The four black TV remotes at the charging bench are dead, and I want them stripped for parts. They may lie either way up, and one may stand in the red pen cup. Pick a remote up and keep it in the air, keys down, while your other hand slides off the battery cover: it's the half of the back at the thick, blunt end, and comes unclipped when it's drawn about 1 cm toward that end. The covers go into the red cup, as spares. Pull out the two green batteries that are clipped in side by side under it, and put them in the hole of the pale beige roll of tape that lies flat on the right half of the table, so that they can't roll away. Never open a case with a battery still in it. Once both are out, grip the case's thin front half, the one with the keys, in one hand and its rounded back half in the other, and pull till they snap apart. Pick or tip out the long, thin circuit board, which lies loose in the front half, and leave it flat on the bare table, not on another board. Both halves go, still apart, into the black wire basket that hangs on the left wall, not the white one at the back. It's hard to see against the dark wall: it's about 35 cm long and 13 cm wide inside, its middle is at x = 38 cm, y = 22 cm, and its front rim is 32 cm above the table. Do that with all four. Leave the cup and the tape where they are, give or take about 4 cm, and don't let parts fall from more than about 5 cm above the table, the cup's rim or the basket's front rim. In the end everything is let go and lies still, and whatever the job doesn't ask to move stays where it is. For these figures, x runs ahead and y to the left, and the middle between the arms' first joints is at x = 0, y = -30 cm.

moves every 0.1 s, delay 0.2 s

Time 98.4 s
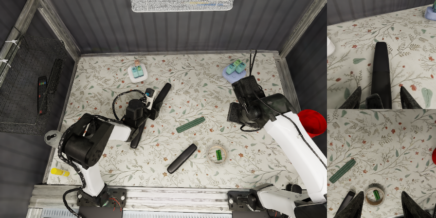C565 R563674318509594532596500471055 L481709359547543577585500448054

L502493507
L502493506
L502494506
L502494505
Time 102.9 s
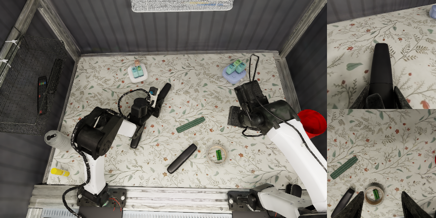C565 R562674316504593537598504480055 L485714364547541578585500448035

R470497496512475509500 L506452471504525498490
R470496497512475509500 L509458461504527498490
R474495499510480508500 L510474463502523500490
R476495499510481508500 L511482458500522500490
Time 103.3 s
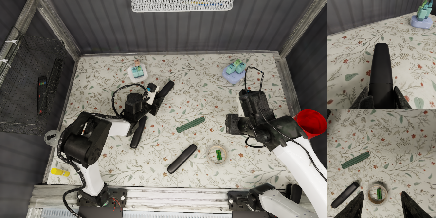C565 R556674313488589545599513501055 L486701360561537570576499435035

R476495498510481508500 L509483456501522500490
R477496497509482508500 L507481455501521499490
R477494497510482508500 L509477453503521499490
R476494497510482508500 L509478451503521499490
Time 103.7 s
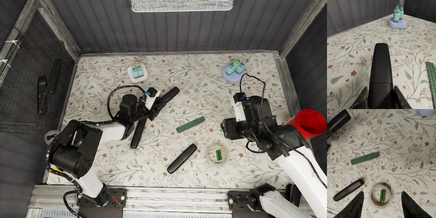C565 R552674311476584548597517518055 L489696350574537557562497422035

R476495496510482508500 L509480448502521499490
R476494496510481508500 L511483446502521498490
R476493496510481508500 L511484445502521498490
R476492496511481509500 L512486443501522499490
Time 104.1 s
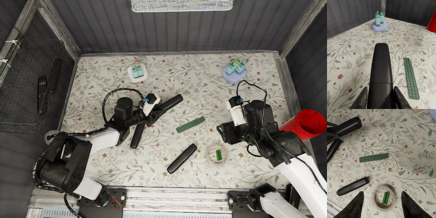C565 R548673309465579549592521533055 L491690338582534546549499413035

R476493495511481509500 L513485442501522499490
R476492495511481509500 L512485442501522498490
R476491495511481509500 L511487441501522498490
R475491494512479510500 L510489441500523499490
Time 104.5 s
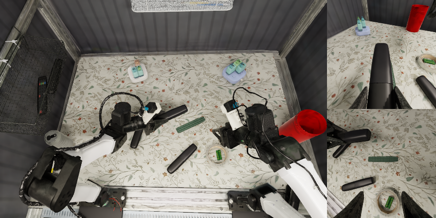C565 R543673307453574548585523548055 L494684325590531532534500406035

R474491492513476511500 L509488442500523499490
R473491491514475511500 L507489449499521499490
R472490491515474512500 L504492454498518499490
R472489491516473512500 L502497464498514500490
